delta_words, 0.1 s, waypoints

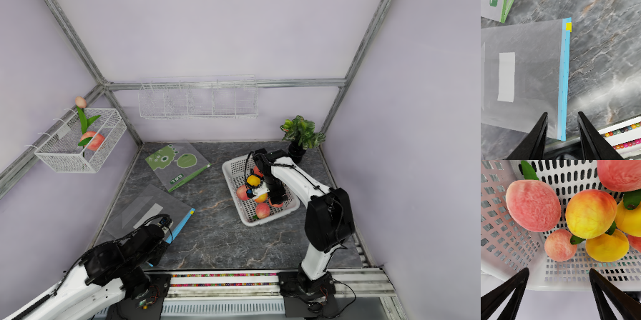R 153 677 368, 26 97 5, -22 1 98, 90. L -306 713 175, 4 89 46, 88 18 -44, 39. Camera 791, 0 77 64, 100 0 0

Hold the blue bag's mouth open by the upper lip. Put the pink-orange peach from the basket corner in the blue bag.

R left 1 down 47 away 8 tipaway 0 open 1 L right 3 down 37 away 21 tipnear 1 cw 1 tipleft 1 close 1
